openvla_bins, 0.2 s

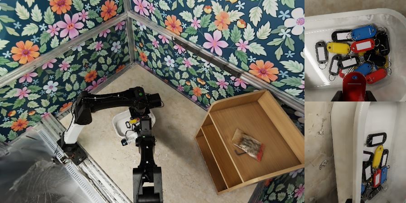R -74 172 1022, -26 -3 96, -34 -93 -13, 9. L -76 76 1011, -10 34 94, 94 -28 20, 22. Camera 1010, 0 -56 -83

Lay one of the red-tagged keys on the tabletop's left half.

128 128 128 128 128 128 18 129 128 128 127 129 128 30
